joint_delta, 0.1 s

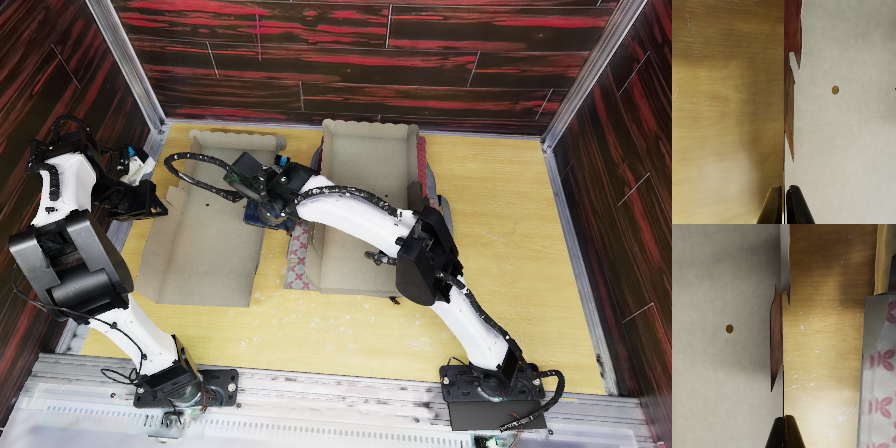R joints 57 132 126 -57 12 63, 323 149 147, 41 27 -87, -7 -94 -33, 1. L joints 24 100 84 -69 26 24, 337 379 154, 25 -37 -89, -5 -93 37, 2. Camera -173 2 889, 54 0 -84, -2 -100 -1

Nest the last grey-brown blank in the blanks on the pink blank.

R501485495495501501499 L497496509491495498498
